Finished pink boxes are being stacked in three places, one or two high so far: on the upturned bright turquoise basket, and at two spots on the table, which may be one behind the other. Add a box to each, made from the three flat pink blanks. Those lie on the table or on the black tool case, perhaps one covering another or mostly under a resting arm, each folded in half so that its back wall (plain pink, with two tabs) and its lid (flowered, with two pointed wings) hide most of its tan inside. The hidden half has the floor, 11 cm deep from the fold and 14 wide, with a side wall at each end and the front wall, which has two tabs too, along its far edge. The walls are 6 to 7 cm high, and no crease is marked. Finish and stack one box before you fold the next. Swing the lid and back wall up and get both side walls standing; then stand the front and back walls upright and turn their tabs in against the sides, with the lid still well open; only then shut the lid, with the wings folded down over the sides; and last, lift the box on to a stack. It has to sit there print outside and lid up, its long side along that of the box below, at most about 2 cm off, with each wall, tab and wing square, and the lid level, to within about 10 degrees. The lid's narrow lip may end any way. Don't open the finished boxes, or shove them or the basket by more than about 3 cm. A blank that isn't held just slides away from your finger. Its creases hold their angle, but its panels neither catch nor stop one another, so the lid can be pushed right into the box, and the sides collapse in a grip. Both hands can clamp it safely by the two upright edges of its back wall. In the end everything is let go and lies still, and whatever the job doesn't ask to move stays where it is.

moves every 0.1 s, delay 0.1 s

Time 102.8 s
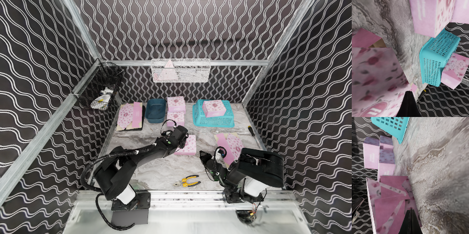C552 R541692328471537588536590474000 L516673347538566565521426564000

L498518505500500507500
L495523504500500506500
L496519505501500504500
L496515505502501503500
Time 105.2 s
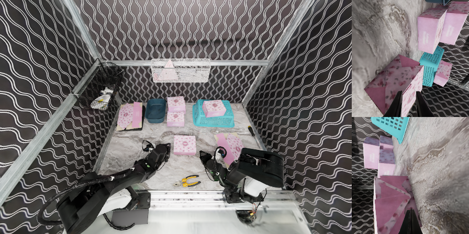C552 R541692328471537588536590474000 L491680332535550579509414550022

L502504499514495491500
L502492505514496490500
L502494504512497492500
L499496500509497494500
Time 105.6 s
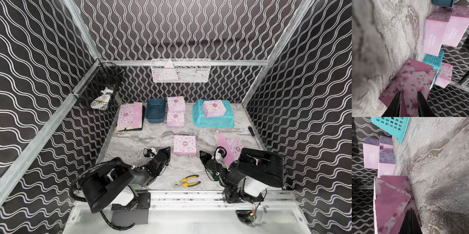C552 R541692328471537588536590474000 L491688331535544583505411545024

L499496499507498495500
L498495498507498495500
L497499497505498497500
L496502496504499498500
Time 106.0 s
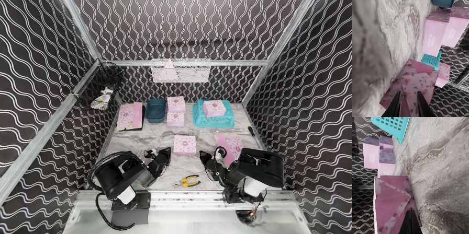C552 R541692328471537588536590474000 L491690331535540585502409542024

L496500497504499498500
L496501496504499498500
L496500496503499498500
L496498496503499498500
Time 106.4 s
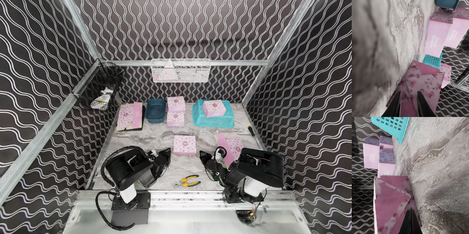C552 R541692328471537588536590474000 L491693331535539585501409541024

L496494497503499498500
L496495496503499499500
L496496496
L496498496
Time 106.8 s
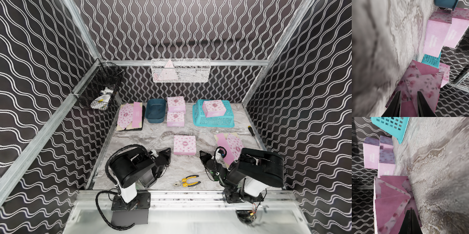C552 R541692328471537588536590474000 L491693331536537586499408540024

L495498495
L496499496
L498498498
L500498500
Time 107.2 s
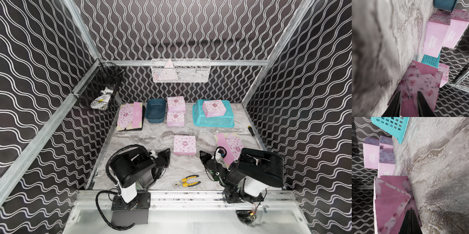C552 R541692328471537588536590474000 L490693330535537586499408539024

hold
hold
hold
hold
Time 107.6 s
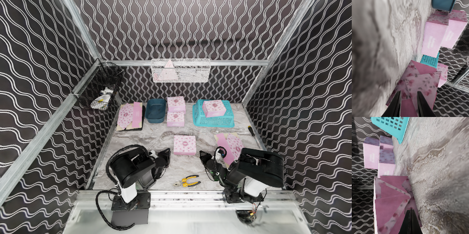C552 R541692328471537588536590474000 L490692330535536587499408539024

R494502501 L505502501
R488504503 L511504503
R486505503 L514505503
R488507500 L515504504
R488504497499499500500 L514500502500501498500
R487502496499498501500 L515496501500502497500
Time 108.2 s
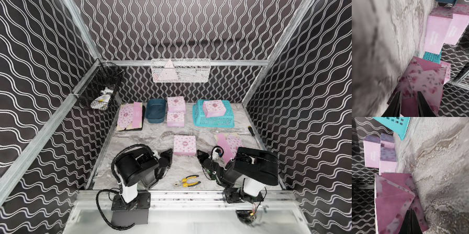C552 R537692330470536588534591475000 L494693330536536586501408538024

R482499495499496503500 L519493500500504495500
R480497493499494504500 L523491498500506494500
R483505493494493503500 L520499497496507494500
R485510493491493504500 L517506497492507494500
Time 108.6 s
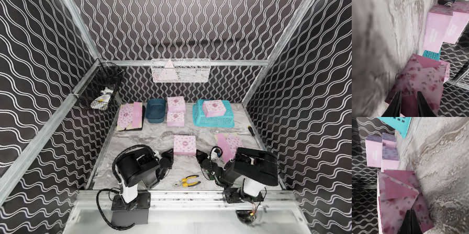C552 R535691330470535589532591475000 L496693330536535586499408538024

R486513493490492503500 L516508496491507495500
R486510494486492503500 L517506497487508495500
R486506495484492502500 L517501499485508495500
R484497498487492502500 L518492503487507495500
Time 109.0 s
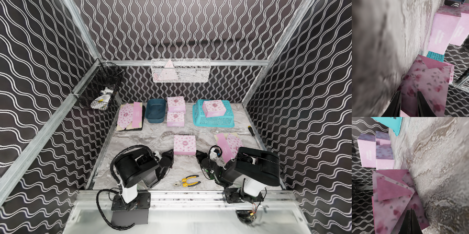C552 R535693330469542585529590467000 L496695330536542583499411545024

R483493499490492501500 L519486504490507495500
R484498495496492500500 L519490500497508496500
R484500491502492500500 L519492496503508496500
R484501490503492501500 L520494496504508495500
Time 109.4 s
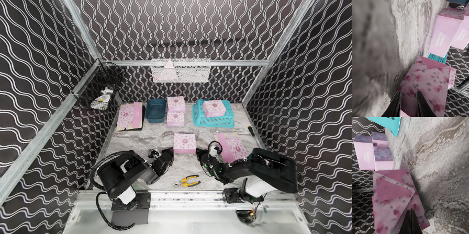C552 R535691332470545584529588463000 L496693332535546582498413550024

R484500491502492501500 L520492496504508495500
R484495493502492503500 L520488498503508494500
R483494494502493503500 L519487498503508494500
R484494494502493503500 L519488498503508494500
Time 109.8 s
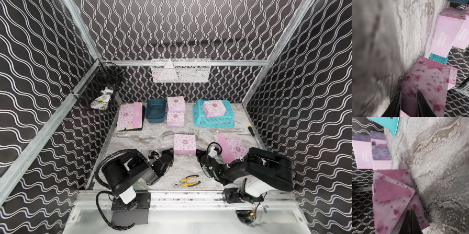C552 R535692331470545584531588464000 L496694331535546582499413549024

R483495494501492503500 L519488498503508494500
R484495494501492504500 L519488498502508494500
R484496494500493504500 L520489498502508494500
R484496494500493504500 L520489498502508495500
